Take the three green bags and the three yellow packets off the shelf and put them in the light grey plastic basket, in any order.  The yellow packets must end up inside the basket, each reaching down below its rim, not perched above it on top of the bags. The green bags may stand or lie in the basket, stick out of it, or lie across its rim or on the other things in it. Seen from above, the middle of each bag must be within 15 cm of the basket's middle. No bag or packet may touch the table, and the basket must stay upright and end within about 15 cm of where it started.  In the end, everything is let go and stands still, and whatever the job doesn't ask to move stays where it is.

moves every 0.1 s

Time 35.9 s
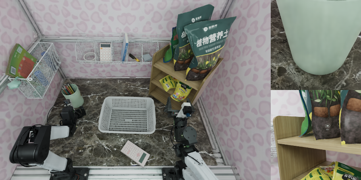C551 R555644354504468594600508498095 L392706374470547583593495537094

R501501501499500494500
R501502502498500488500
R501503502497500481500
R498504502497498476500
R497505502497497473500
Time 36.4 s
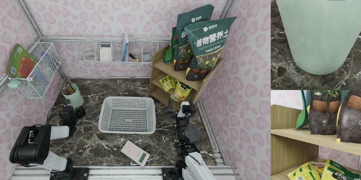C551 R558647356503471596600492495095 L392706374470547583593495537094

R495504501497496471500
R494505500497496471500
R493505500497495470500
R494505499498495470492
R495505499498495470492
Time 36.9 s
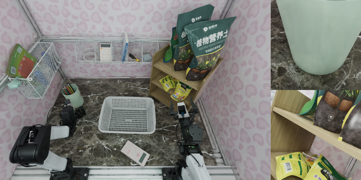C551 R560650356493478597591459497090 L392706374470547583593495537094

R494504498498495471489
R495504498498495471493
R496503497499495471489
R497502497499495470492
R498500496500494470489
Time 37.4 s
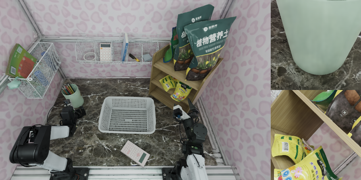C551 R562655356486487598573431502072 L392706374470547583593495537094

R498500496500494470493
R499501495500494470490
R498502495500493470493
R499503495500493470493
R500503495500493470500
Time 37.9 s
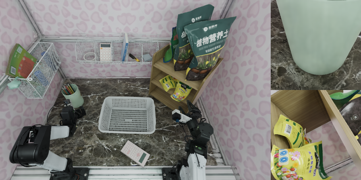C551 R566658354480496598545411505058 L392706374470547583593495537094

R501504494501493470500
R502506494500493470500
R504508494500493471500
R505508494500493471500
R501504495500493479500
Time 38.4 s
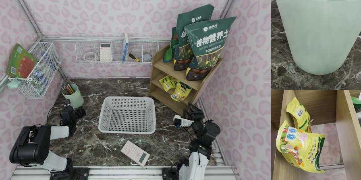C551 R571663352477505597513401508058 L392706374470547583593495537094

R499503496500493481500
R499502496501493482500
R501502496501494483500
R501502497500495486500
R500500497500495487500
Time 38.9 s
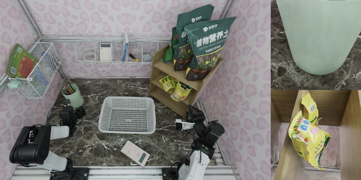C551 R573666351475510596493401509058 L392706374470547583593495537094

R500500497501495487500
R502501497501495488500
R502501497501496489500
R499498498501496492500
R497495499501496495500
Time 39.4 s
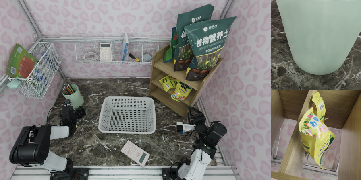C551 R575668350475514596481402509058 L392706374470547583593495537094

R496493499501497497500
R497493500501497498500
R497494500
R497493500
R497494500
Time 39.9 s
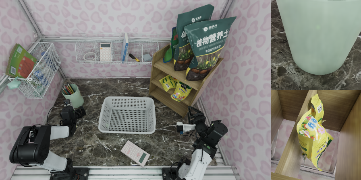C551 R574667350473514595479403508058 L392706374470547583593495537094

R498497500
hold
hold
hold
hold
R505501506498500501500
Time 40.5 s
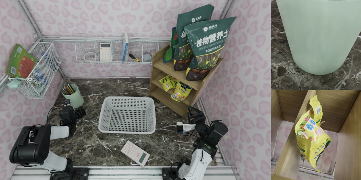C551 R574666350472514595479403508058 L392706374470547583593495537094

R510503513497501502500
R508506520497501502500
R502509523
R497506524
R498503525502503499500
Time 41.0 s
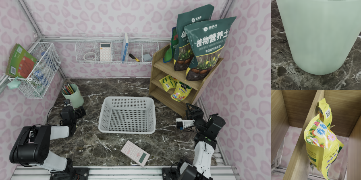C551 R574671357469519593482403513058 L392706374470547583593495537094

R500501523503504499500
R502500522502505499500
R502496521503505499500
R501494521503505499500
R501494521503505499500
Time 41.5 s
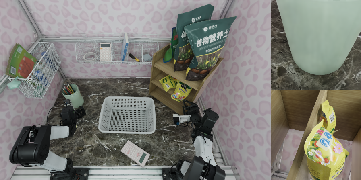C551 R571673365469519593481403514058 L392706374470547583593495537094

R501494521503504499500
R502495520503504500500
R502495519503504500500
R502495514503504500500
R502493509503504500500
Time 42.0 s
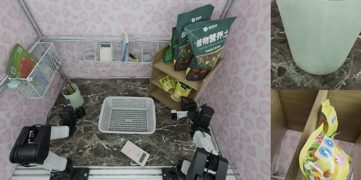C551 R570673371470519593481403514058 L392706374470547583593495537094

R503493505503504500500
R503494503502503500460
R503495503502502500460
R502495502502502500462
R502493502503502500471
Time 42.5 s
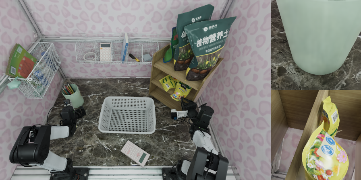C551 R571674372472520594482403515031 L392706374470547583593495537094

R501492502503501499471
R501493501503500499471
R499487495503500499490
R497482489503500499490
R497483489
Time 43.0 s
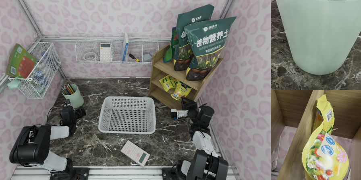C551 R571670371473517595481403512031 L392706374470547583593495537094

R498490492
R500500497
R501504498497500501490
R501503498
R501502498
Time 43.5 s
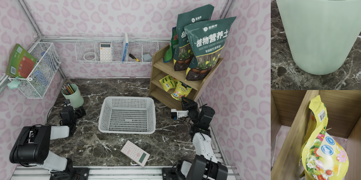C551 R570669370473517595481403512031 L392706374470547583593495537094

hold
hold
R500497500
R500497500
R499497500
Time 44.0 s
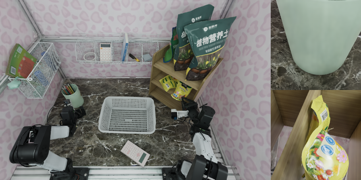C551 R570669370473518595482403514031 L392706374470547583593495537094

R499498499
R499498499
hold
hold
hold
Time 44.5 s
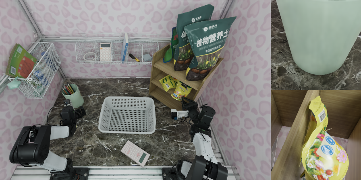C551 R570669370472517594481403513031 L392706374470547583593495537094

hold
R498500488
R495499477
R485500467497500500490
R475508462493499502490
R471518463487500503490
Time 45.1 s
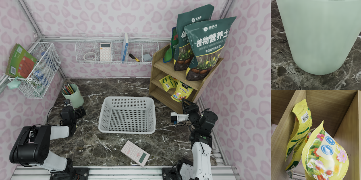C551 R565661360472513595478403507031 L392706374470547583593495537094

R467527468482501504490
R467531473478503504490
R474531480478505504490
R477525483477508503490
R478519486477510502490
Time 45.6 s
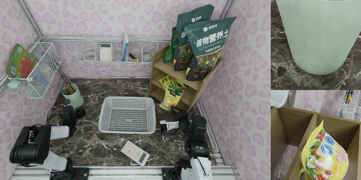C551 R548664349466527590479405521031 L392706374470547583593495537094

R476516486477511501490
R476515491477513500490
R478516498477515499490
R484517504480516498490
R484516507482517497490
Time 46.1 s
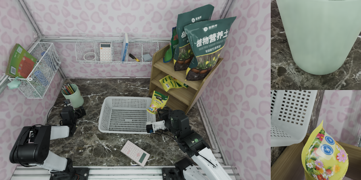C551 R531666345466550580478413544031 L392706374470547583593495537094

R481513508485516498490
R475509509486514498490
R472509509487514499490
R471510508488514498490
R469513507487513498490
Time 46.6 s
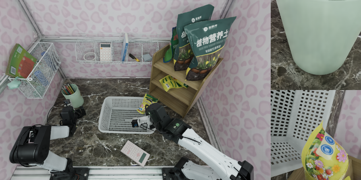C551 R515668348473565571479424561031 L392706374470547583593495537094

R481512505491512498490
R483517504490512498490
R481522502488512497490
R472527502486511496490
R481524500489509496490
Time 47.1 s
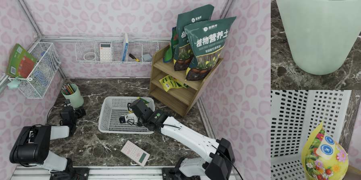C551 R502674349478575563484434573031 L392706374470547583593495537094

R489531498488510495490
R492536498487511495490
R487543499485511495490
R489550498483509495490
R495548497484508495490
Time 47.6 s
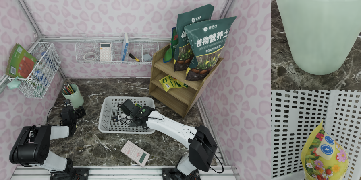C551 R495686350485585551489447584031 L392706374470547583593495537094

R499542497486507496490
R501535498489507496490
R503529499491506496490
R504525498494505496490
R505522498496504496490
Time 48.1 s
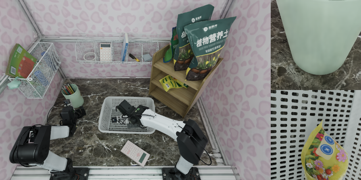C551 R493695350488590543493456590031 L392706374470547583593495537094

R506521498497503496490
R507523498497503496490
R509526497497503495490
R510529495496503494490
R511530495496503493490
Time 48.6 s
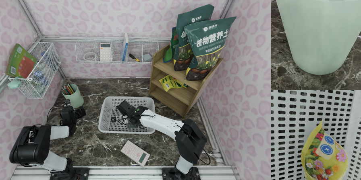C551 R492697351486589543494456590031 L392706374470547583593495537094

R511527495496503493490
R511523495497503494521
R511521494497502494521
R512520494497502494518
R514521493496502493500
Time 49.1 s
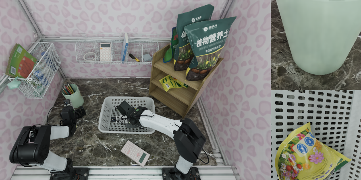C551 R491698352485589544495455589050 L392706374470547583593495537094

R516522492495502492500
R514519492496502492500
R511514495497502494500
R508509496498502495500
R505504498499501497500
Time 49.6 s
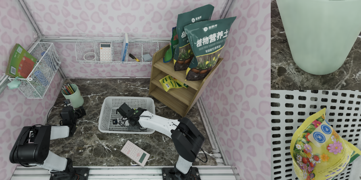C551 R494703350491591541494458591050 L392706374470547583593495537094

R502501499
hold
hold
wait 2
R500489496
R501479492
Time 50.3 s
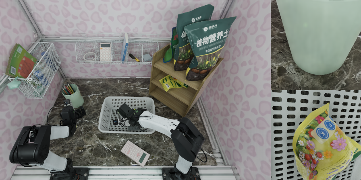C551 R496704349494591540494460591050 L392706374470547583593495537094

R510464494504499502500
R517448499510498504500
R525446509515497506500
R533455516516497505500
R528475515512497502500
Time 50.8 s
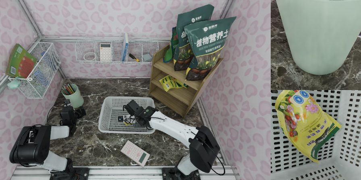C551 R505690351491586549497450587050 L392706374470547583593495537094

R525481518512496501500
R523478520514495502500
R521476520515495503500
R523471522517495504500
R522470524518494504500
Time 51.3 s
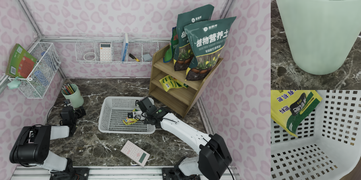C551 R518686357491580559496440580050 L392706374470547583593495537094

R526470525518494504500
R527468525519494504500
R526467524520493504500
R524466523521492503500
R524466523522492503500
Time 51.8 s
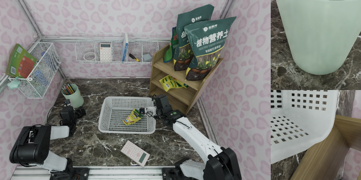C551 R534680365492569572497428569050 L392706374470547583593495537094

R524465524523492503500
R524463523523492502500
R524461523524491502500
R524460522526491501500
R523460520526491500500
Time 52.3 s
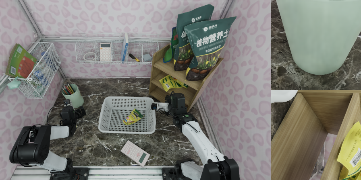C551 R549675372491556582498417556050 L392706374470547583593495537094

R520461520525491500500
R516462520524491499500
R512465518523492499500
R508471515520492499500
R503476512516493499500
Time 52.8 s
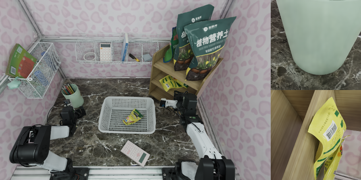C551 R561670379490538592498408538050 L392706374470547583593495537094

R501479511513494499500
R499482511511496498500
R500486510509497498500
R500488509508498498500
R501487508508498499500
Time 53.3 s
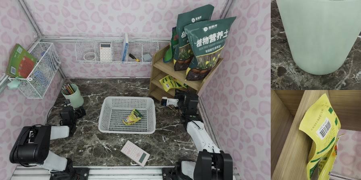C551 R562669382490534593497406534050 L392706374470547583593495537094

R502488508508499499500
R502488508508499499500
R500487506507498499500
R498487504507498499500
R497486502507498499500
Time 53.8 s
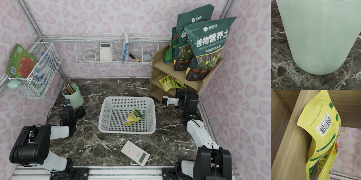C551 R564670384491533594498406533050 L392706374470547583593495537094

R496486502507498499500
R497487502506498499500
R498487501506498499500
R498489501505498499500
R497491500504498499500
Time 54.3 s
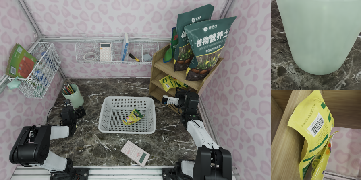C551 R564668385490529595497404529050 L392706374470547583593495537094

R497494500
R499496499
R500497499
R500498499
R499498499
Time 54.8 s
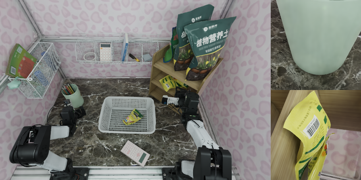C551 R563667385489528595496404528050 L392706374470547583593495537094

hold
hold
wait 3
R500507503
R499512507
R498518511
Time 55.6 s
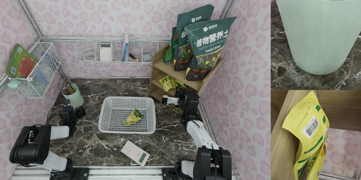C551 R563667385489527596496404527050 L392706374470547583593495537094

R497522514
R496518516
R496511518
R497503521
R497503523
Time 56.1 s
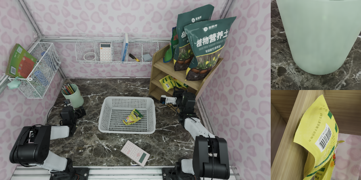C551 R562672390488527596495404526050 L392706374470547583593495537094

R498503524
R498503524
R498503524
R497503524
R497502523
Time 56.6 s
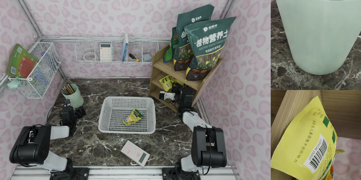C551 R561672398488527596495404526050 L392706374470547583593495537094

R497502523
R498503517
R499502512
R500502507
R501502507498502501460
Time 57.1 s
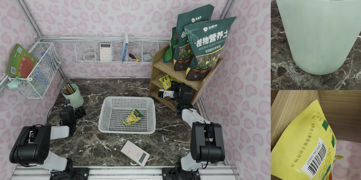C551 R560672401488528595495404527041 L392706374470547583593495537094

R500503507498502501460
R500499507500502501469
R499498506501501501488
R499499503501500500493
R500503502499500499495
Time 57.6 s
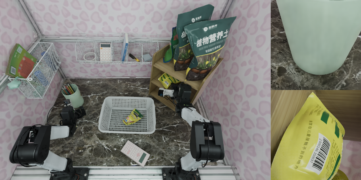C551 R560671403489527596497404527006 L392706374470547583593495537094

R500504500
R500504500
R500499496
R499494493
R498489491
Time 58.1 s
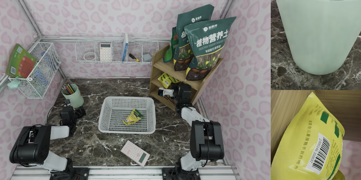C551 R560671403489527596497404527006 L392706374470547583593495537094

R497485488
R498486489
R498488491
R499490494
R499491495
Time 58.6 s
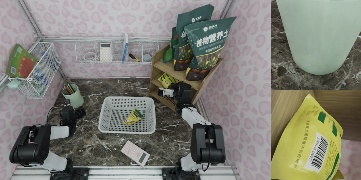C551 R560670401490529595497404529005 L392706374470547583593495537094

R500491495
R500491495
R500492496
R500494498
R500495499
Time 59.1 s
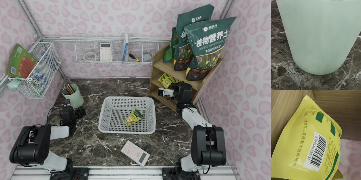C551 R560669400490530595497405530003 L392706374470547583593495537094

R500496500
R500496500
R500496501
R500496501
R500496501
R500497501
R500497501
R500497501
R500497501
R500497501
R500497501
R500497500
R500497500
R500498500
R500498500
R500498500
R500498500
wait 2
R497498489
R493497478
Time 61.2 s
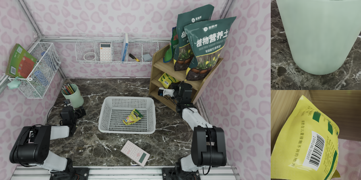C551 R559667399489528595496404528002 L392706374470547583593495537094

R485497467499500500499
R478500463496501501500
R479505469494501501500
R476511474490503501500
R474516478487504502500
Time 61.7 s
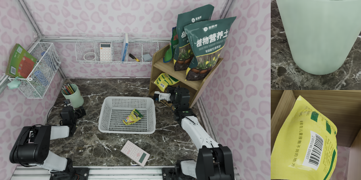C551 R549660387487526596493404526002 L392706374470547583593495537094

R473518479486505502500
R471515479486506502500
R472509481487507502500
R470504481488508502500
R484503487491508502500
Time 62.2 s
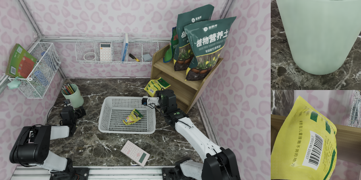C551 R532663379486539591492408538002 L392706374470547583593495537094

R485507486491508501500
R482511484490508500500
R472511481489508500500
R479510487491506501500
R482516489490508500500
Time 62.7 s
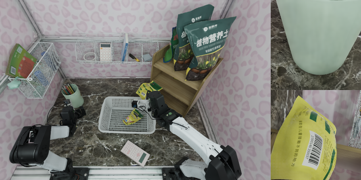C551 R520661372486544589494410544002 L392706374470547583593495537094

R482522487488509499500
R472523484487508498500
R479519487489506499500
R483520487490508498500
R483522486489509498500
